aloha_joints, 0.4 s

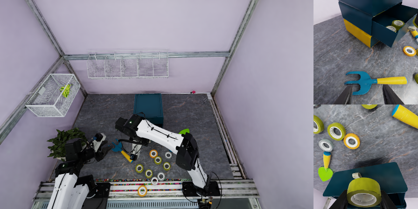R joints 61 117 114 -88 15 -100, 222 13 169, 21 -13 -97, 33 94 -5, 47. L joints 11 32 22 -33 43 33, 209 221 146, 64 -58 -50, -68 -74 0, 45. Camera -115 -65 899, 64 0 -77, -1 -100 -1
[0.184, 0.557, 0.378, -0.571, 0.756, 0.573, 0.49, 1.073, 2.042, 1.988, -1.530, 0.259, -1.753, 0.51]

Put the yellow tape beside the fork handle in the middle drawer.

[0.184, 0.557, 0.378, -0.571, 0.756, 0.573, 0.50, 0.925, 2.087, 2.132, -1.622, 0.376, -2.031, 0.02]
